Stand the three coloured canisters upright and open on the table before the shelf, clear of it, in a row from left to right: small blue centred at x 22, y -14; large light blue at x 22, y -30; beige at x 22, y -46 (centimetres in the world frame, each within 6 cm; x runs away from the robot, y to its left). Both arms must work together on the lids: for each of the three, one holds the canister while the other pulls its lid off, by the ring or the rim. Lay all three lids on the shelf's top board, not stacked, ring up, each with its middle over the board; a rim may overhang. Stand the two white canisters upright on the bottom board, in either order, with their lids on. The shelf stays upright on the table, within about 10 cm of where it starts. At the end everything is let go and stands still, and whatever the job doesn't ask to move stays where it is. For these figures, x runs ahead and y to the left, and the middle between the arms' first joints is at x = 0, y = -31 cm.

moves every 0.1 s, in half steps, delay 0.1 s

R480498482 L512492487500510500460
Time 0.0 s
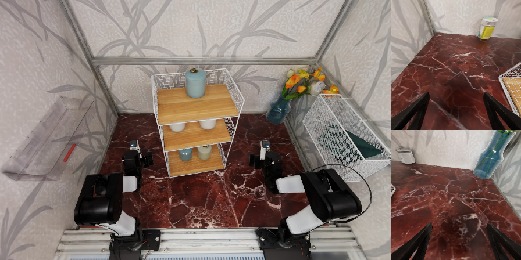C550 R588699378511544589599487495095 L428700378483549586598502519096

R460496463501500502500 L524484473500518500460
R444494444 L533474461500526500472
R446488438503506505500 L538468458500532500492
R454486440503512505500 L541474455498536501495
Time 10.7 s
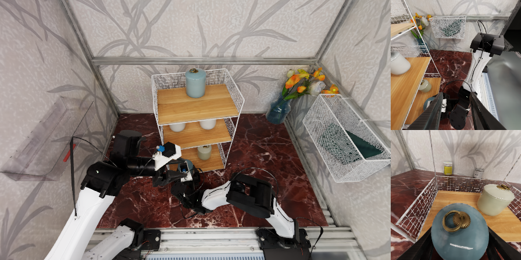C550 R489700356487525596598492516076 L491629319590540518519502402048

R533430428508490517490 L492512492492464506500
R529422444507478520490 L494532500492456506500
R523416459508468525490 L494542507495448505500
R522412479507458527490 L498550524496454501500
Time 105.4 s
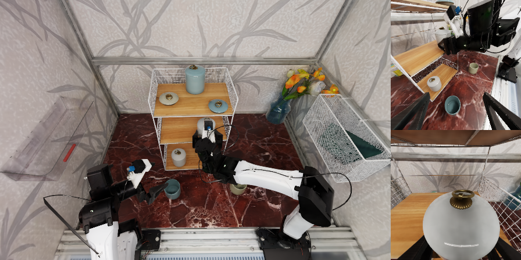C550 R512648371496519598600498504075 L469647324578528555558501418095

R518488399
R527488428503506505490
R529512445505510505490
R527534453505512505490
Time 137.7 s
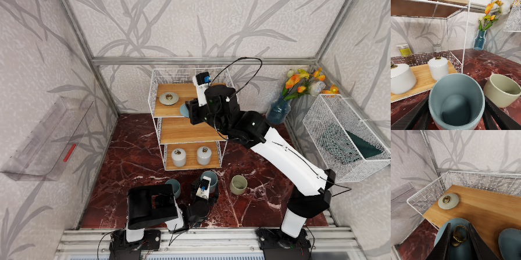C550 R495603372448531580586515549030 L516693337534514593594498466078

R487484528502500507490 L473534501497478510490
R493488519504500507490 L473542499497482510490
R499496512503500505490 L473546499497486512490
R500500508503500505490 L475546500497490512490
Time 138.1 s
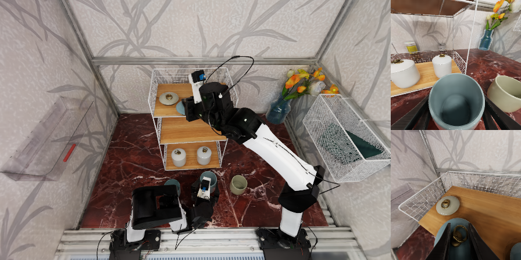C550 R492605375448532579586515549030 L515695338527515595596498472078

R502494507504500507490 L478540498498492508490
R505490505506500508490 L480536499498492506490
R508496502505500505490 L480534499499492504490
R510498503 L480530499499492504490
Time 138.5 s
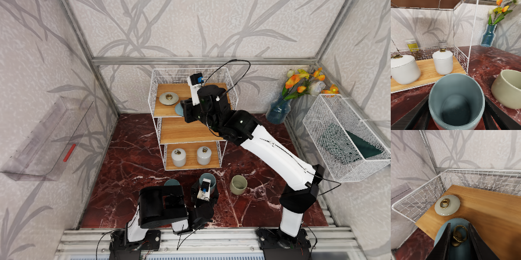C550 R491607376448530580585517550030 L515699338527516595596500473078

R510498503 L480522499499492502490
R508498502 L480518499501492504490
R510498503 L482516499501492504490
R510500503 L480516499500492506490
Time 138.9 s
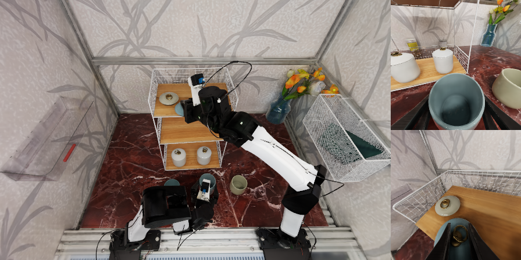C550 R492607376447529580585517550030 L515700338526515595596499474078

R508500502 L480518497498494506490
R508500502 L480518497498494506490
R508500500 L480518497498494508490
R508500500 L482516497498496508490
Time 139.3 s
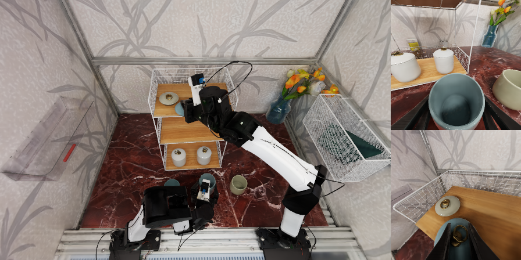C550 R492606376447528580585517550030 L514700338525515596597499475078

R506500500 L486514498498498506490
R504500499 L490512499498498506490
L496508499
hold
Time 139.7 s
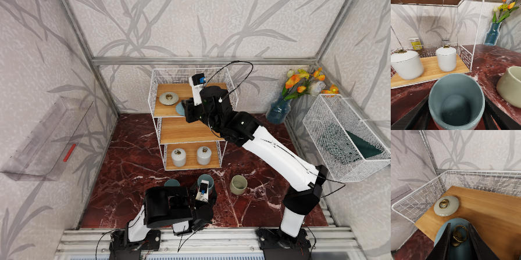C550 R492607376447529580585517550030 L513702338523516596597501477078

hold
hold
hold
hold
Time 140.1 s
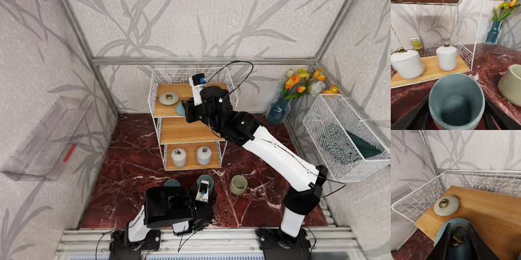C550 R493607376447529580585517550030 L512702337523517596597502477078

hold
R500498500500500500520 L502498501501502498518
R500500500500500500520 L502498501500502500518
R500500500500500500518 L502498501500502500514
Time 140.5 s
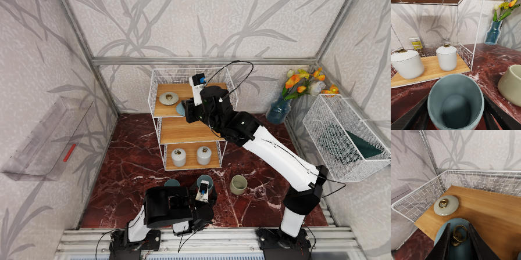C550 R493607376447530580585516550048 L513702338523516596597501477094

R498494499
R498494499
R498496499
R504472493
R510448486
R519446468
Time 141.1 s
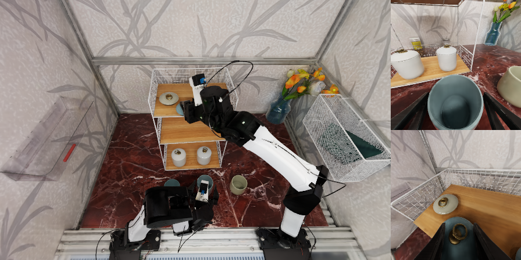C550 R494604375447530580585517550049 L513702338523516596597501477094

R521468458
R519508459
R517510459
R514496460 L496490482498500501500
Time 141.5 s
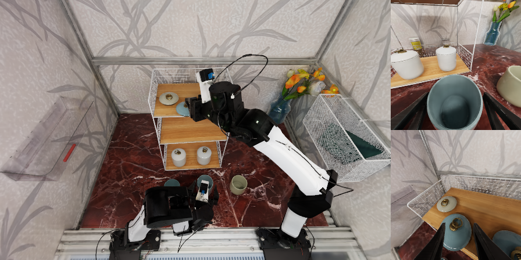C550 R499600369448530580585516550049 L513702337523516596597501476094

R516490463 L492480467495498503500
R512488468 L487462453494496500500
R509490473 L481460454495494503500
R505494481 L473470462496492507500
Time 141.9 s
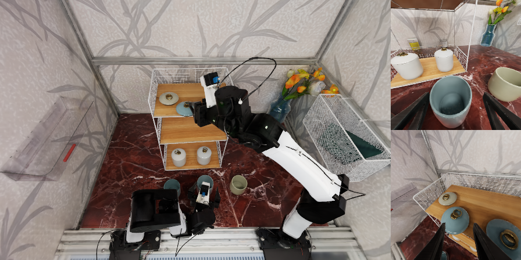C550 R502598365448529580585515550049 L514694331527517595596497473094

R499498487 L471494478497490512500
R499500487 L473496491501490511500
R500498485 L480490497504492507500
R500496484 L486478498507494504500
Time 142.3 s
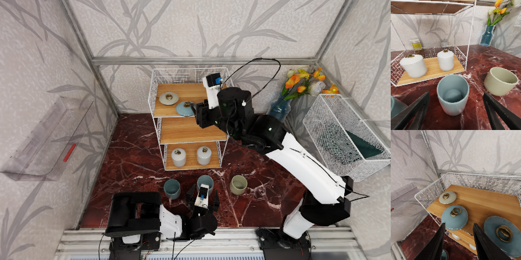C550 R503599363449530580586515549049 L512692328525520595597500474094

R500494484 L488472497508494500500
R502492486 L488476497508494502500
R499496487 L488482497506494502500
R500496485 L490488499505494503500
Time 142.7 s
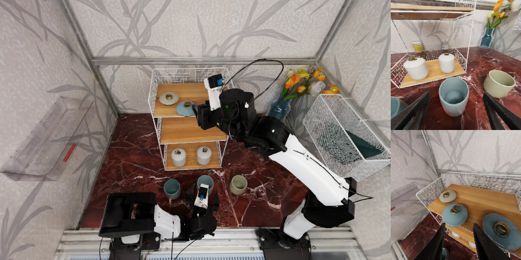C550 R504598362448529580586515549049 L512688327526517595597499474094

R500496484 L489494501503494503500
R503496480 L489498501503496505500
R502494484 L490498499503496503500
R499496487 L492498500503496503500
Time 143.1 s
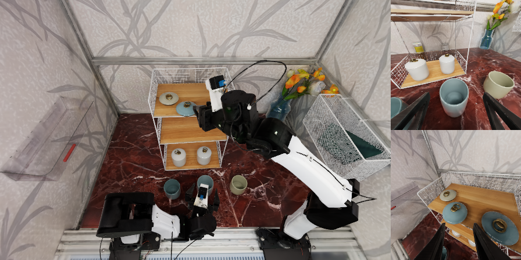C550 R505598360448530580586515550049 L511688327525517595597500474094

R496496493 L494498500
R493500494 L496498501
R493500496
R493500496
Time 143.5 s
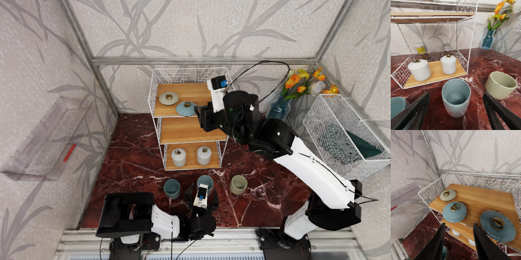C550 R505598359448529580586515549049 L510687328523516596597501476094

R493498496
R495498497
R496498499
hold
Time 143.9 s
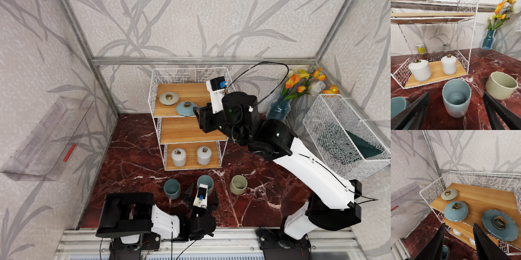C550 R505598359448530580585516550049 L510687328523516596597501476094

R499496502
R499494502
R499494502
R499496502
hold
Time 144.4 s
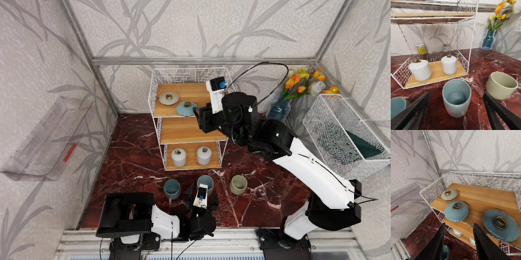C550 R505598359448529580585516549049 L510687328523516596597501476094

hold
hold
hold
hold
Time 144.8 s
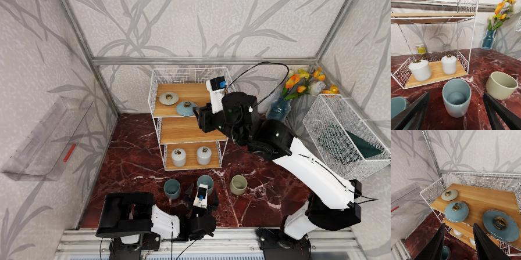C550 R504598359448529580585517550049 L510687328523516596597501476094

hold
hold
hold
hold
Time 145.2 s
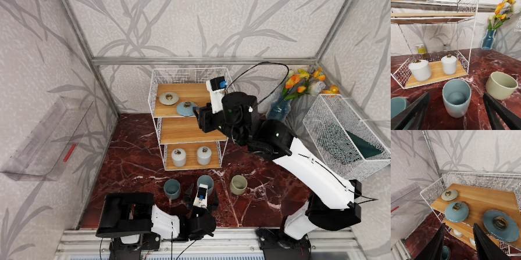C550 R504598359448529580585517550049 L510687328523516596597501476094

hold
hold
hold
hold
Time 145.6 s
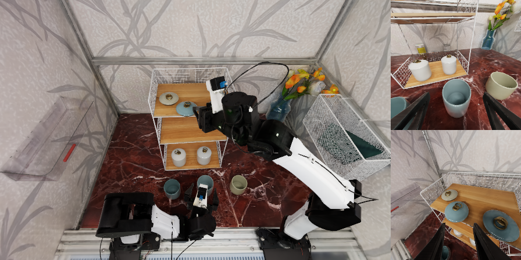C550 R504598359448529580585517550049 L510687328523516596597501476094

hold
hold
hold
hold
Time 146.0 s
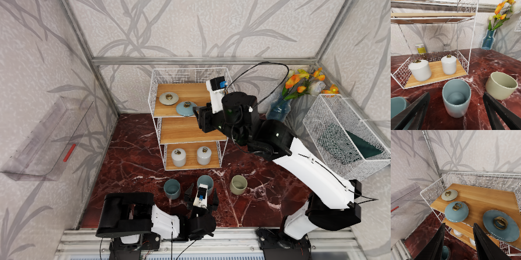C550 R504598359448529580585517550049 L510687328523516596597501476094

done
